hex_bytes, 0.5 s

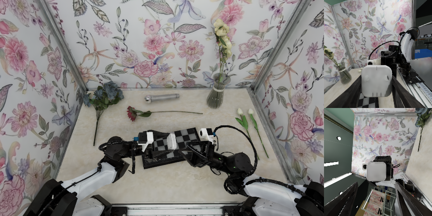R 81 610 303, -92 -27 27, -24 96 15, 80. L 20 592 316, 98 -18 8, 11 18 -98, 57. Camera 880, -1 78 63, 100 1 0

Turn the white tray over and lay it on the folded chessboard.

80F7EB88481C8068012A380B7FC804800804806707
